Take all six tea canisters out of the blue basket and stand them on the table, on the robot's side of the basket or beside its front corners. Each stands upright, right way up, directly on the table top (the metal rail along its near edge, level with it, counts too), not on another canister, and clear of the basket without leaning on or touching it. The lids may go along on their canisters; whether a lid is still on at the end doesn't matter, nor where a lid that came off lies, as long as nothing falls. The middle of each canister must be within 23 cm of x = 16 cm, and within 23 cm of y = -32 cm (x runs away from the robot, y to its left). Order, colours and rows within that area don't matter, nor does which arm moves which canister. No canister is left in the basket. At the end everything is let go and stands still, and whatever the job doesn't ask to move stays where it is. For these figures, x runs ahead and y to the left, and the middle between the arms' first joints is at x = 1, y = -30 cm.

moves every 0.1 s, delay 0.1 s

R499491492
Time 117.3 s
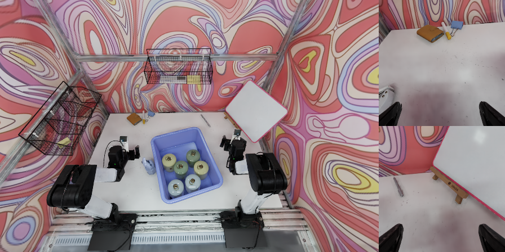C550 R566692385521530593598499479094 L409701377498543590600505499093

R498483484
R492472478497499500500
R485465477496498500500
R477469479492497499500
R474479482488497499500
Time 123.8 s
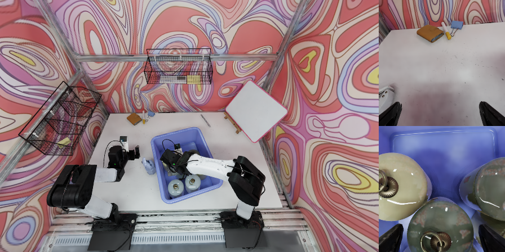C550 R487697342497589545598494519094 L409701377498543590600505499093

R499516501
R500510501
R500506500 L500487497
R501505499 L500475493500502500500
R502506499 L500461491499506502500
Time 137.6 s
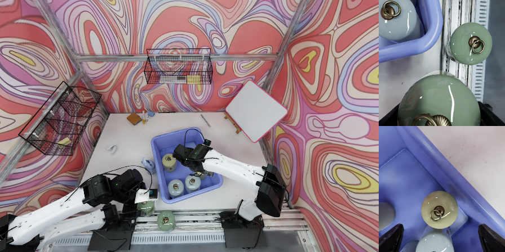C550 R514678336524587543590497456093 L447686292541591497505494400081

R499515503496502499500 L509502507505497493490
R500516504496503499500 L508504507504498493490
R500514501496502499500 L507502506504498494490
R500514501496502499500 L508501506504498494490
R500514501496502499500 L508502506504498493490
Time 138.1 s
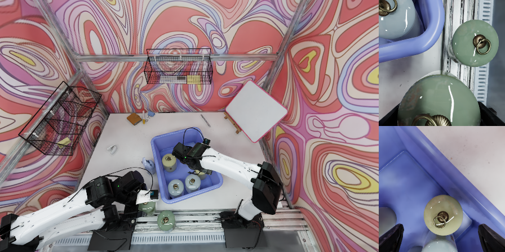C550 R514680339525587542589498454093 L448689292541591497506495400081

R501516503495503498500 L508504507504498494490
R501515501495502498500 L507502506504498494490
R501513499496502499500 L508498506504498494490
R502511496496501499500 L508496506504498493490
R503510495496501499500 L507496506504498494490
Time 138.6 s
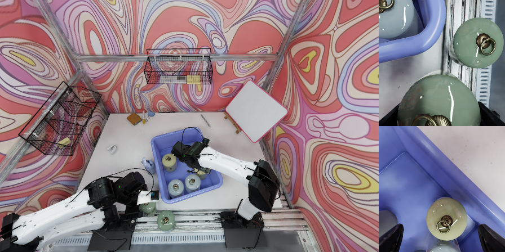C550 R513681341525587542588497452093 L448691293542591498506495400081

R503510495496501499500 L506496506504498494490
R503510495496501499500 L506496505503498494490
R503510495496501499500 L505496505503498495490
R503510495496501499500 L504497504502499497490
R503509495496501499500 L503498502
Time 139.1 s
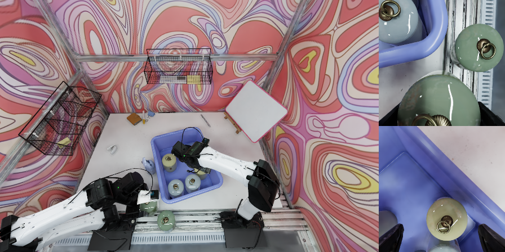C550 R513682341526587541588497452093 L449690293546589500506497400081

R502507496497500499500 L501500501
R501503498
R501501499
hold
hold
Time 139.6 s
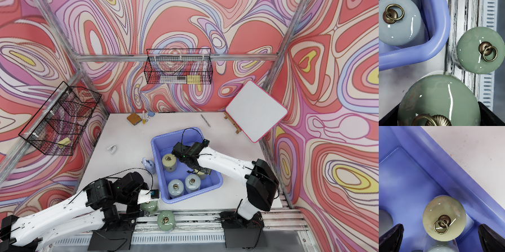C550 R514684340526588539588495452093 L450690294546589501507498400081

R503506500
R505511501
R505517501 L500508500
R502517503 L500516501
R498517504502499502500 L500524501
R496517504502499503500 L502526501
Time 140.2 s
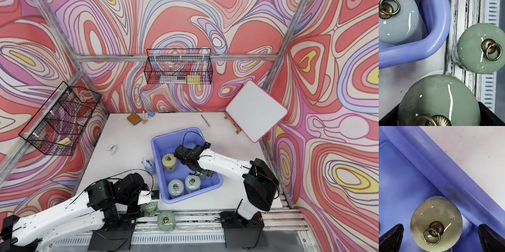C550 R517690339529588537587492451093 L449694294546589501507497400081

R494517504502499503500 L504520503
R494518504502499502500 L505513504502500497490
R494517505 L506508504502500497490
R495516504 L505508504502500497490
R495513504 L504506503501500498514
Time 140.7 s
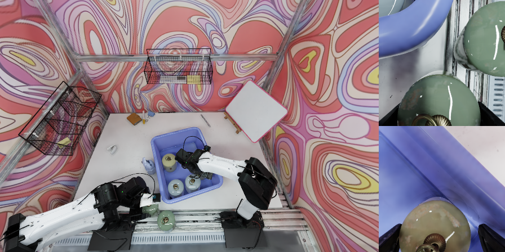C550 R517698339529589537587492451093 L449702293545589500507497400081

R495511504502499502500 L502505503501500499513
R495509504502499502464 L501503502500500500512
R496507504502499502464 L497504499
R498504502501499501477 L495493498498500503500
R499503501500499500477 L494481497498500503500
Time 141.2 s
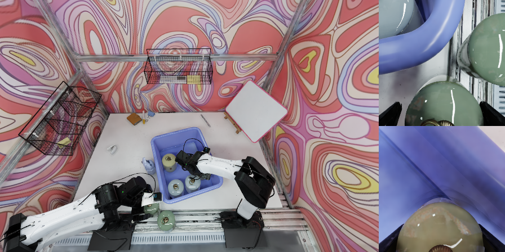C550 R516701340527588538587494451080 L452702295549587503507499400093

R499489501500499500477 L495465498498500504500
R499475501 L496455498498499505500
R498461502 L495465496496498507500
R497447503 L492479495495498509500
R497439504504499502490 L489492494494498511500
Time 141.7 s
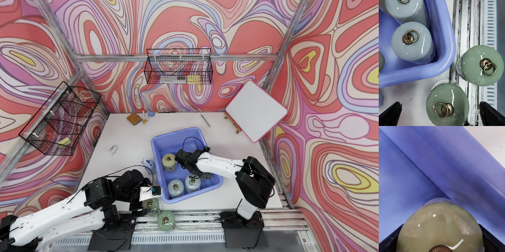C550 R516698339528589535587492451080 L455685297553584505508501400093

R500436500504498502490 L490495495495498510500
R503437495504496501490 L493495497497498508500
R505438492503495500490 L494496497498498507500
R505453493503495500490 L493499497498498507500
R504454488503491500490 L494497498498498506500
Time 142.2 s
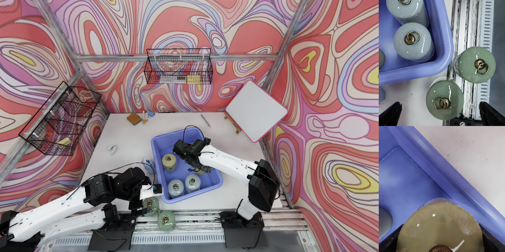C550 R515680339526589536587494452080 L455681296549587504509499400093

R504453483503486500490 L495495499498498506500
R503455485503487501490 L495496499498498506500
R502456479504485502490 L496494499498498506500
R503461473504483502490 L496494499497498507500
R503467463504479501490 L498493500498498507500
